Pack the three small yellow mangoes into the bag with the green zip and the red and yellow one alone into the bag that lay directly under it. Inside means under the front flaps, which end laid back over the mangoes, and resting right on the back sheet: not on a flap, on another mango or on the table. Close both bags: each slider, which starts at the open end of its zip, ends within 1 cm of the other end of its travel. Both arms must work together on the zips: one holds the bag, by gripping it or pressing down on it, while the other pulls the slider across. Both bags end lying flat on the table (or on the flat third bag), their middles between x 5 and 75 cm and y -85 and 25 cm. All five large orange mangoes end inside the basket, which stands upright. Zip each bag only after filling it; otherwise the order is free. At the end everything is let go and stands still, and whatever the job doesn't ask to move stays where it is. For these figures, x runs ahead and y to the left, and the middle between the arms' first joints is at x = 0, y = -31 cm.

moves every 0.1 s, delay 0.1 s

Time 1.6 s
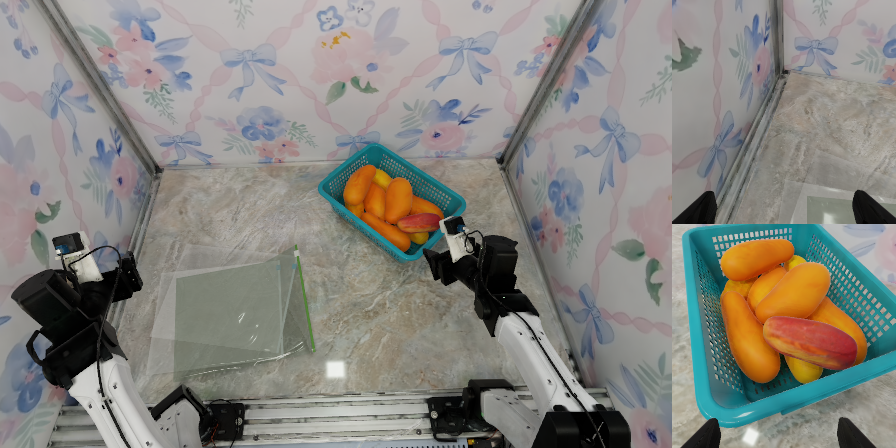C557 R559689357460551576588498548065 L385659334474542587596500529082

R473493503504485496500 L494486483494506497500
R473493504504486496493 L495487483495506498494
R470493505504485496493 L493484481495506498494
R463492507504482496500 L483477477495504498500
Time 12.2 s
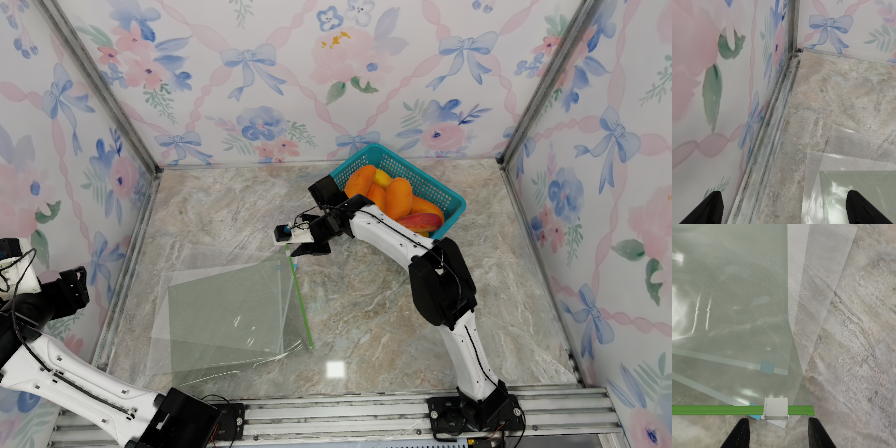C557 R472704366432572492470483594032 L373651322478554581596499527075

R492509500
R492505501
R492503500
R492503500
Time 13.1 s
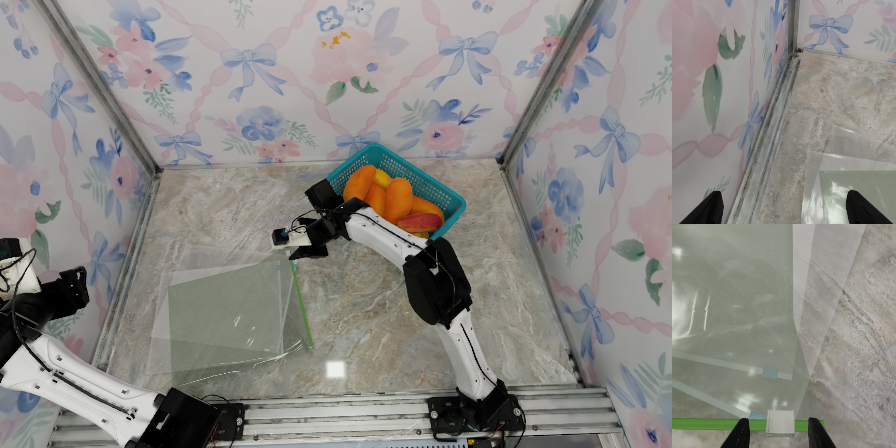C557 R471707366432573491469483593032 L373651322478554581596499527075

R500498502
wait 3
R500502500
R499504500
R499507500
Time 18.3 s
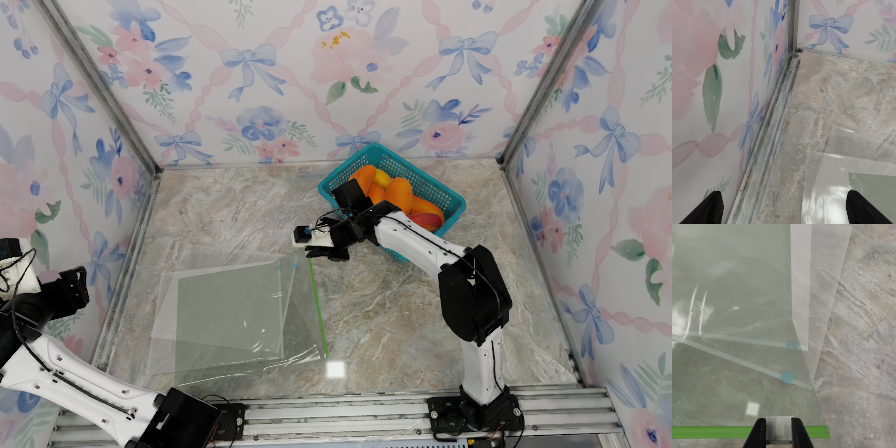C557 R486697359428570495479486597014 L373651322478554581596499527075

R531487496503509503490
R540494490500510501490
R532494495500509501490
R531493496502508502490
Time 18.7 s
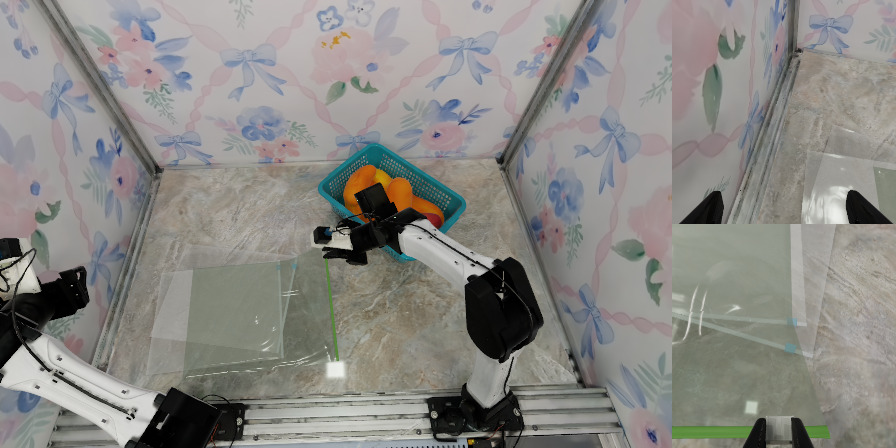C557 R496694357427568501487484598014 L373651322478554581596499527075

R533495493502507502490
R542499488500507501490
R531496493501505501490
R529496491501503502490
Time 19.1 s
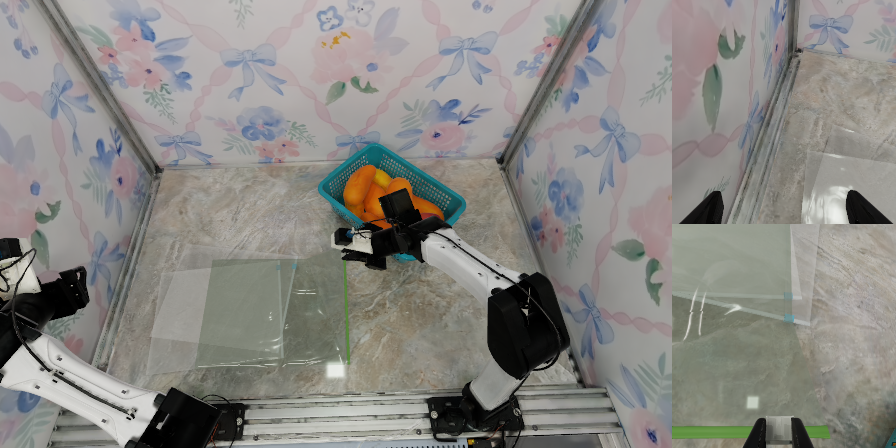C557 R508693356427568508496484599014 L373651322478554581596499527075

R531501486
R538504480
R529501485
R528502483500498501490
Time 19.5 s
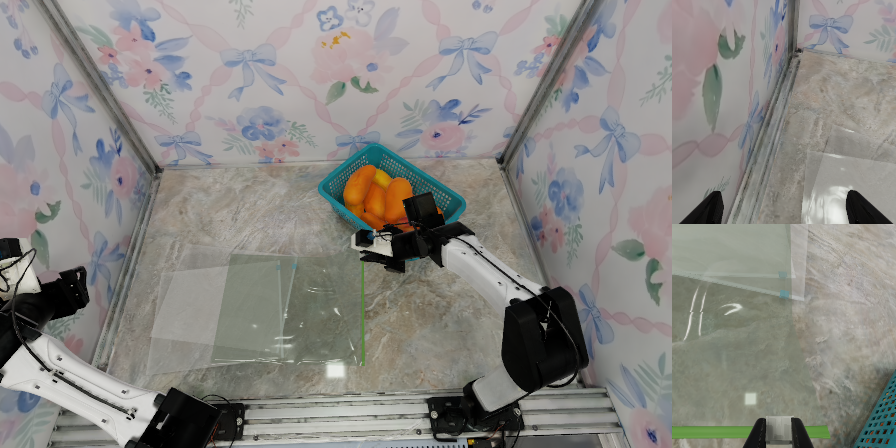C557 R519693355427568512500483599014 L373651322478554581596499527075

R530505481
R536508477498498501490
R542509480
R540511480498498501490
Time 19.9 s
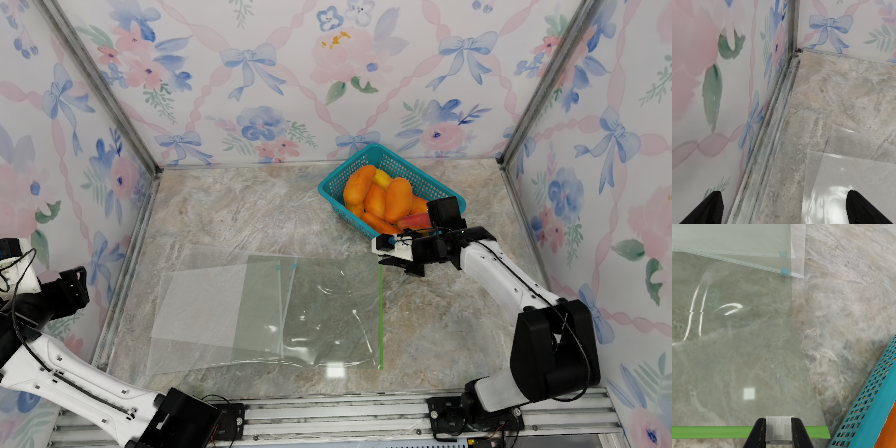C557 R530694352428568514502482598014 L373651322478554581596499527075

R539512480498497501490
R525510481498496501490
R524511482497495502490
R526515484496495502490
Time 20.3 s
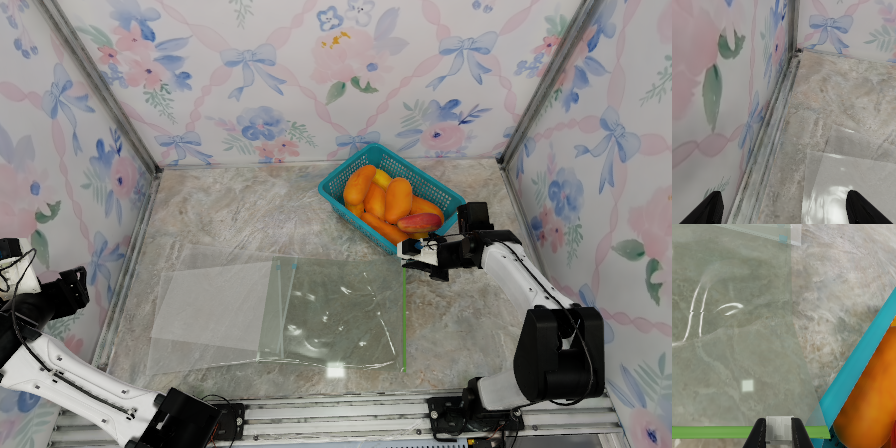C557 R543697351429569516503481598014 L373651322478554581596499527075

R532519485495496502490
R534526487495497501490
R534529489495496499490
R523532489496496496490
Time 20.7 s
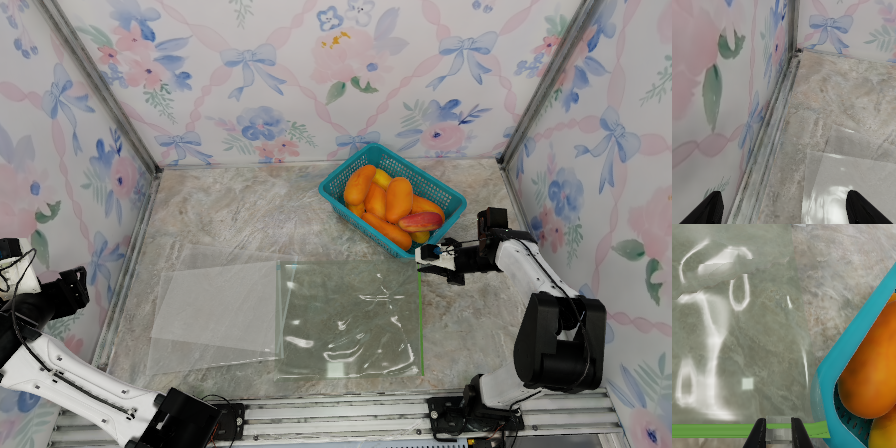C557 R554701351426565515501479598014 L373651322478554581596499527075

R517540489494498492490
R511539486492499490490
R511538485490500490490
R511537485488501490523
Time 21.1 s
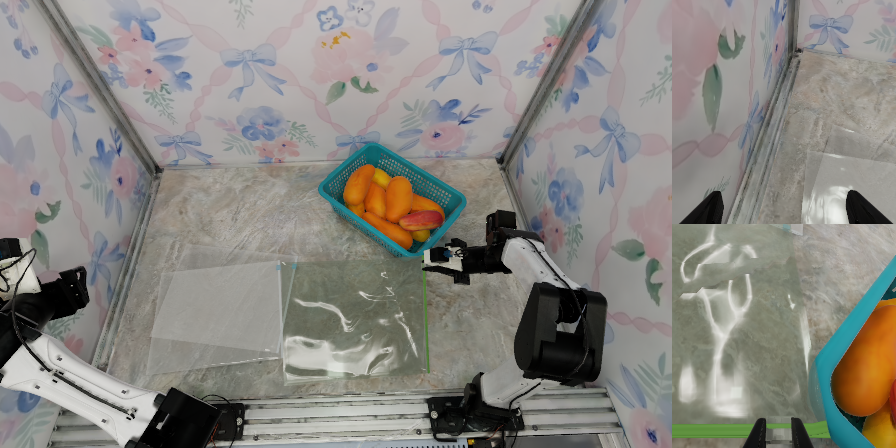C557 R556701352424562516499474597014 L373651322478554581596499527075

R511537484487501489523
R511536484487502490519
R506521487491501494500
R503510492495501498500
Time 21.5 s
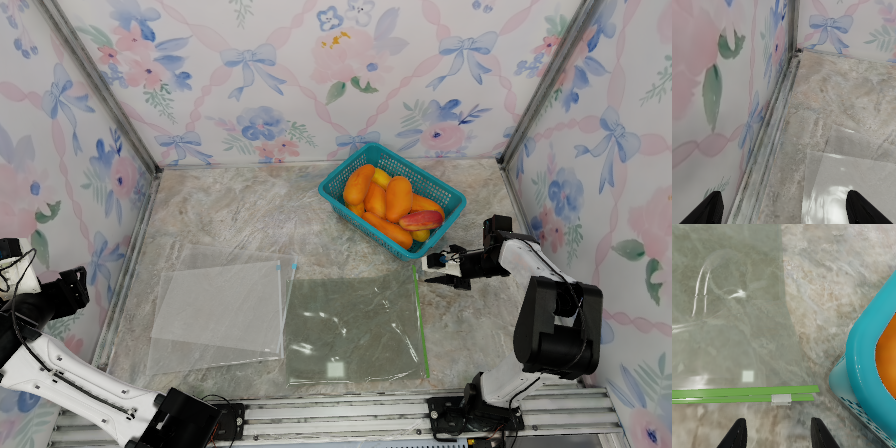C557 R558709349430570512497481598035 L373651322478554581596499527075

R501503496497501500500
R499480494
R499458492
R486452494498501502500
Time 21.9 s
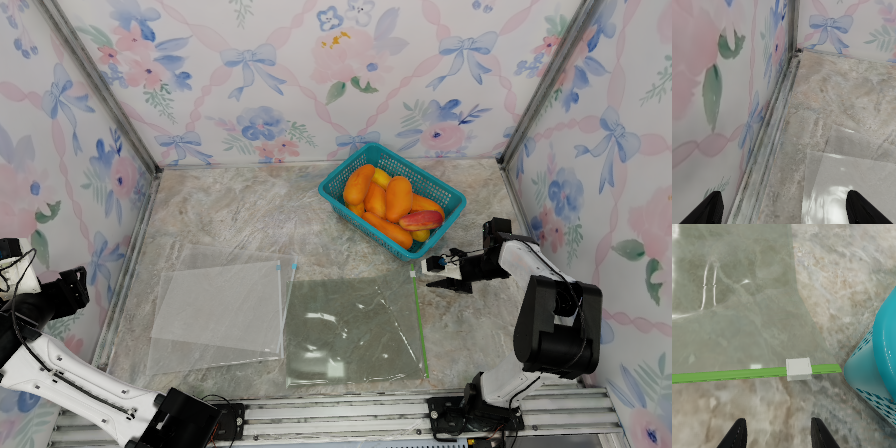C557 R559710348432572509498485599035 L373651322478554581596499527075

R473452498
R473469496
R465482498496501502500
R463488503496502502500
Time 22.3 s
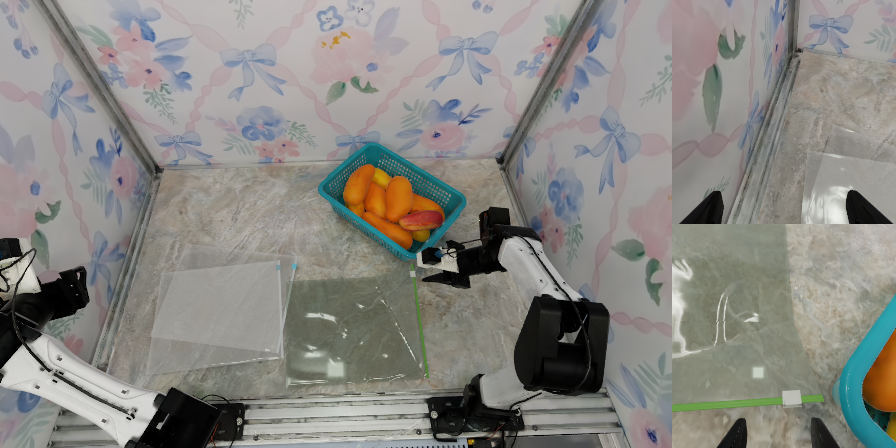C557 R554700346432572509498486599035 L373651322478554581596499527075

R456488506498502502500
R453488509500503502500
R454489512501504503500
R455491513501504503500
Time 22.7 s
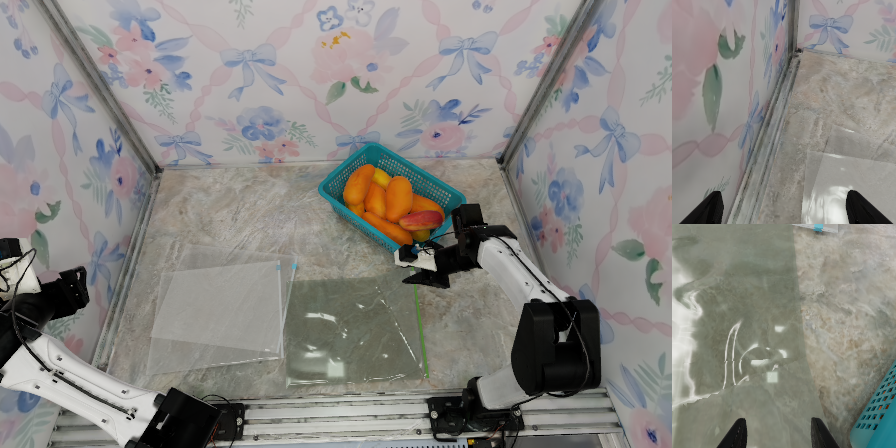C557 R539699346432573503498494600035 L373651322478554581596499527075

R456493515501504503500
R455496517500505503500
R455499518500504503500
R455500522501504504500
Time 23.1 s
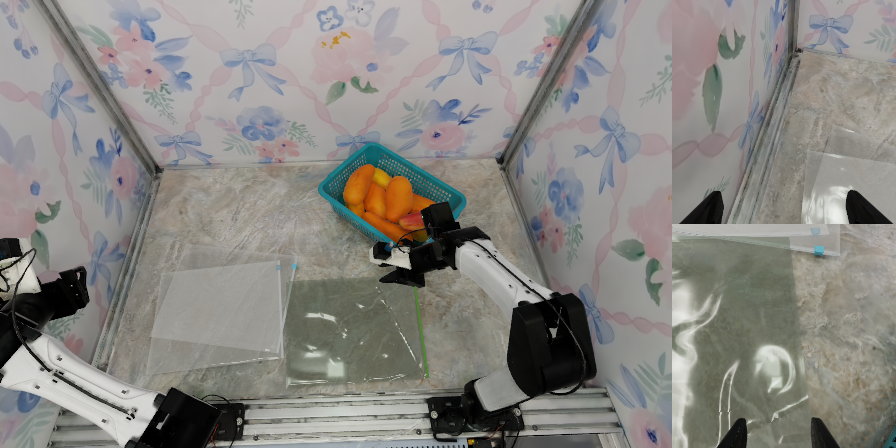C557 R527700346432573501499497600035 L373651322478554581596499527075

R454497526502504504500
R453495528503504505500
R452495529504504505500
R451496528503503505500
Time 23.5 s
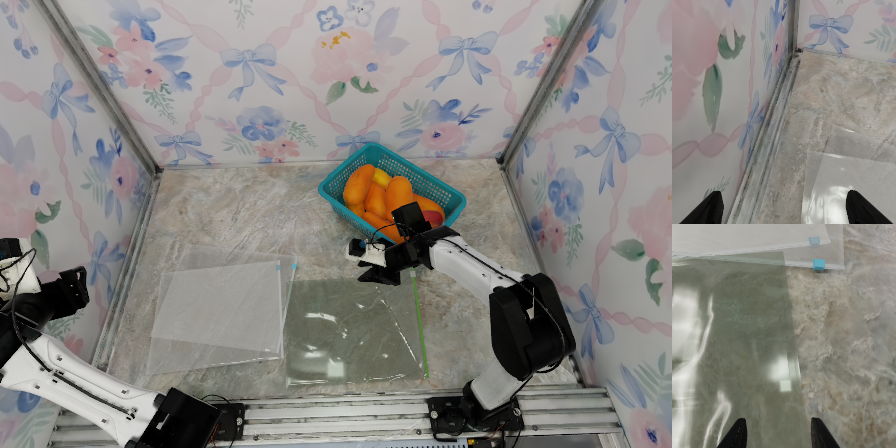C557 R514705350432573500502502600035 L373651322478554581596499527075

R452497528503503505500
R451496527503503506500
R451497526503503506500
R453496524504502506500
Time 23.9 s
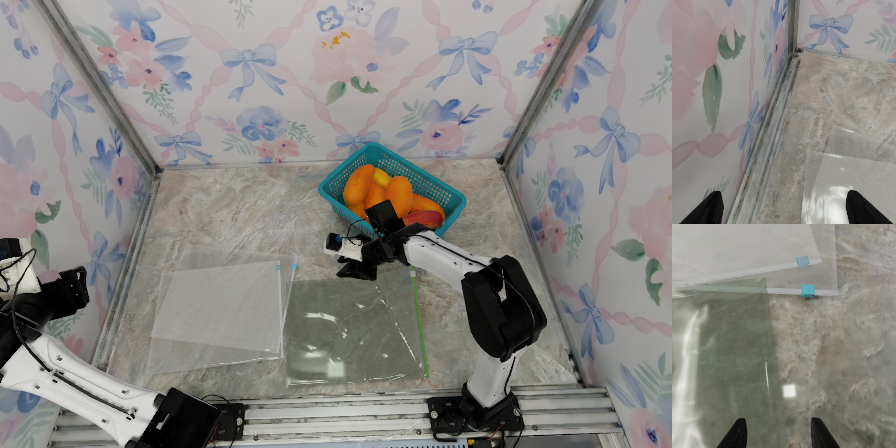C557 R502709355432573499505506600036 L373651322478554581596499527075

R462492520504502505500
R467491518504501505500
R470489517504501505500
R470490516505500506500
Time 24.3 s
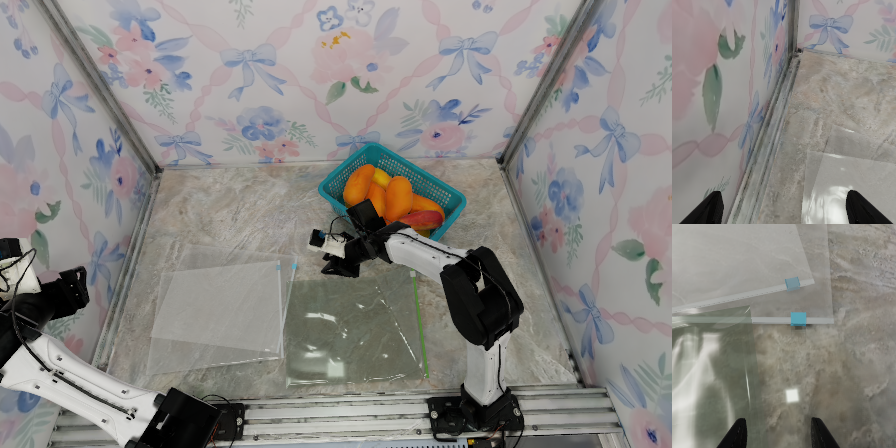C557 R493712359431573499507508599036 L373651322478554581596499527075

R472492513504500505500
R475491511504499505500
R477489511505499505500
R478488511505499505500
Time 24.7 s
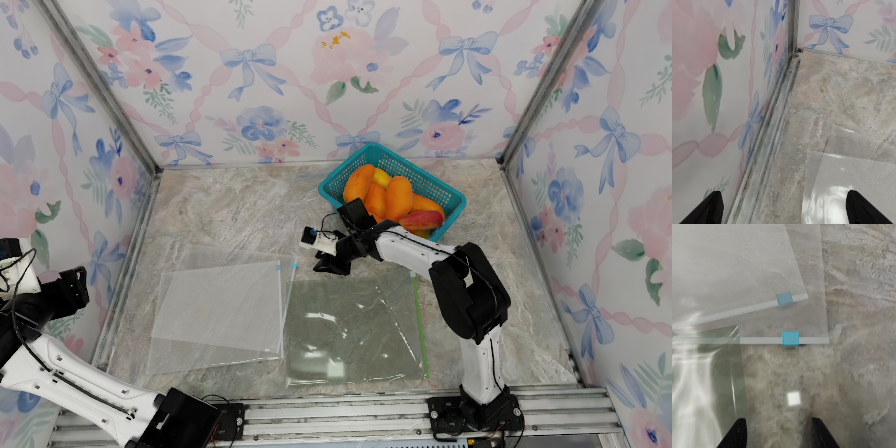C557 R488713361431572499508509599036 L373651322478554581596499527075

R478489510505499505500
R478489510505499505500
R479490509505499505500
R482489508505499505500
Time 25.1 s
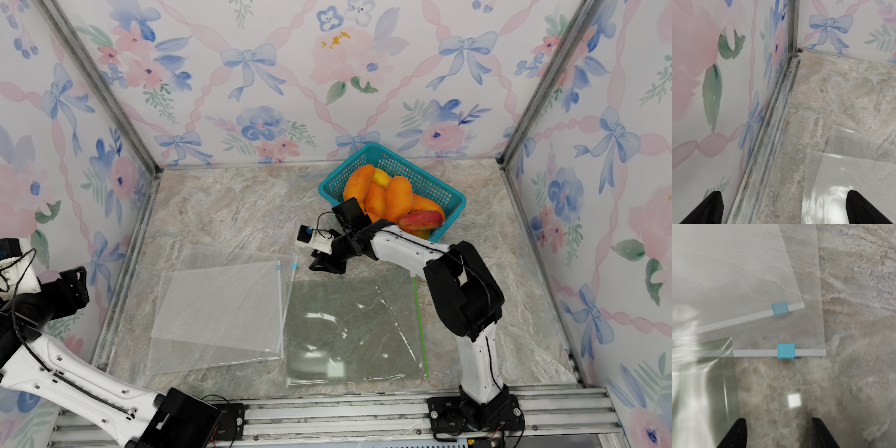C557 R485714362431572500509509599036 L373651322478554581596499527075

R484487508506498505500
R485486507506498505500
R485486507506498505500
R486486507506498505500
R486487507506498505500
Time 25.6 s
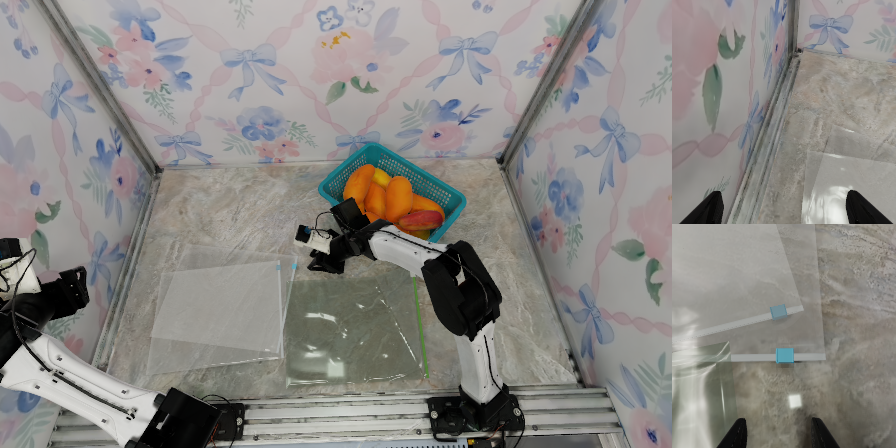C557 R484714362431572500510509599036 L373651322478554581596499527075

R488488505505498504500
R492492503503499503500
R496497501
hold
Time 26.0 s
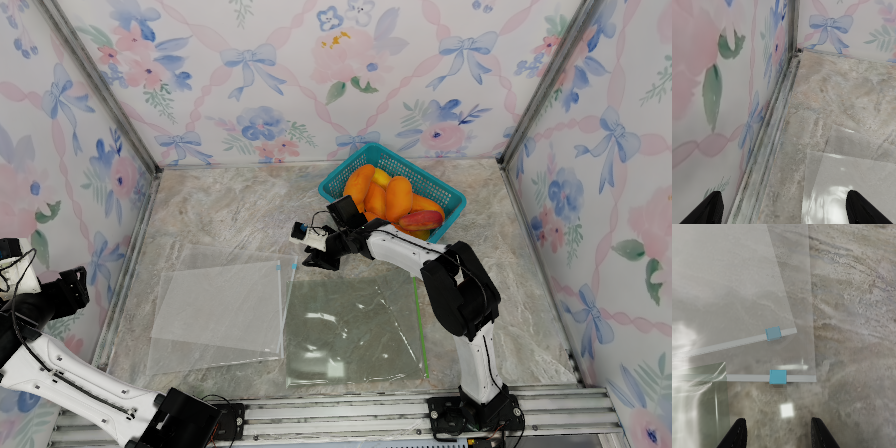C557 R481711364428569502508505600036 L373651322478554581596499527075

hold
hold
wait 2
R496513498499500500496
R493524498
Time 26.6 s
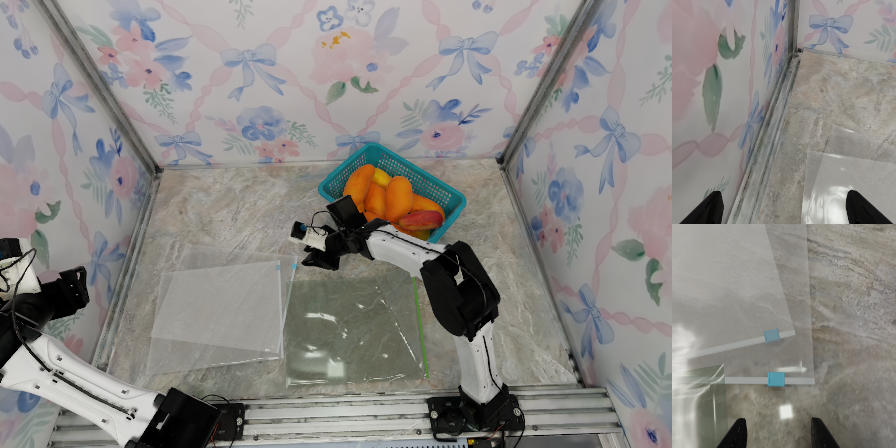C557 R481711364428569503508504600035 L373651322478554581596499527075

R491531498
R494528497
R495523498
R496517499
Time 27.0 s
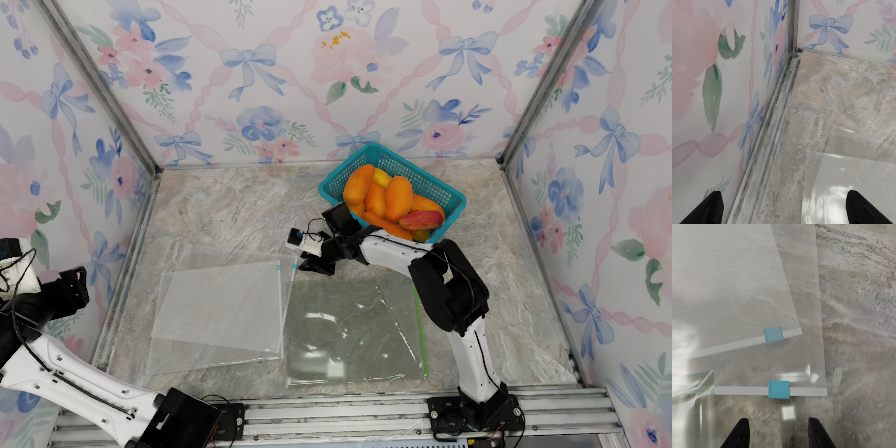C557 R478720363428569501508506600033 L373651322478554581596499527075

R496516499
R498516498
R499516498
R501514499
